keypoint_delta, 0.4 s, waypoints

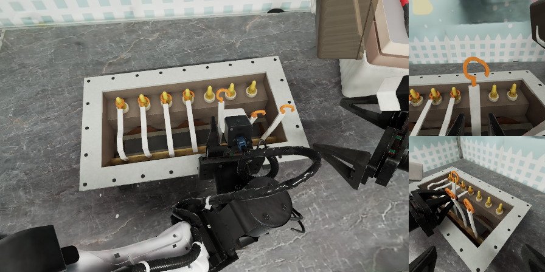R 204 357 185, -75 35 56, 60 1 80, 93. L 35 415 218, -13 10 99, 99 4 13, 25. Camera 565, 1 91 42, 100 -1 0

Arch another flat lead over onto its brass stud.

R500500500500500500500500500 L497498515502509500493507498
